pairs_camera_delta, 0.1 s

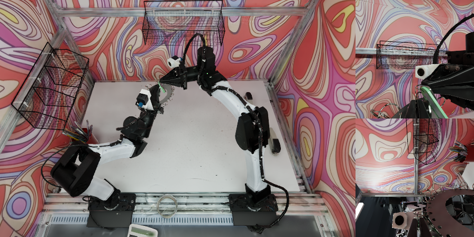R -56 -152 789, -97 23 -12, 3 56 83, 2. L -87 -118 790, 28 -95 14, 95 25 -19, 2. Camera 937, -2 -56 -83

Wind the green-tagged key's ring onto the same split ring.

R: position x=-1 y=+0 z=+0 rotation rx=-0.2 ry=+0.2 rz=+0.2 grip=-2 | L: position x=+1 y=+0 z=-1 rotation rx=+0.1 ry=+0.1 rz=+0.4 grip=+15
